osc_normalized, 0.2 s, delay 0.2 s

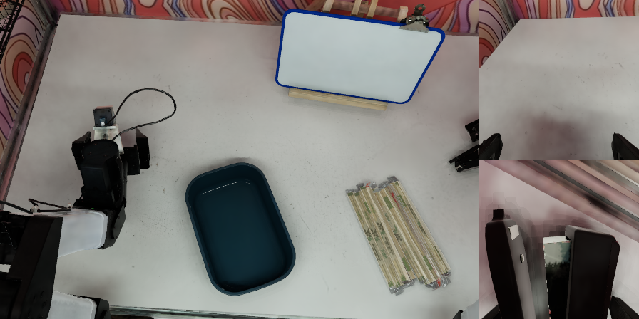R 417 -468 14, 10 -22 -97, -89 -46 1, 83. L 370 331 74, 87 24 -42, 21 -97 -11, 91. Camera -14 58 838, 42 2 -91, 7 -100 1

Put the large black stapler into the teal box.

[0.000, 0.000, 0.000, 0.000, 0.000, 0.000, -0.18, 0.000, 0.000, 0.000, 0.000, 0.000, 0.000, -1.00]
